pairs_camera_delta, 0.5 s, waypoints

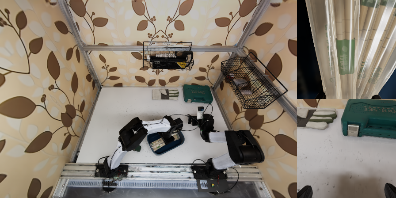R 357 124 945, -7 -42 91, 100 -6 4, 90. L 118 293 878, -1 64 77, 48 68 -56, 49. Camera 883, -1 -64 -77

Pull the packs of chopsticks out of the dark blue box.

R: position x=+0 y=+0 z=+0 | L: position x=-5 y=-41 z=-43 rotation rx=+0.4 ry=+0.9 rz=-0.3 grip=-6
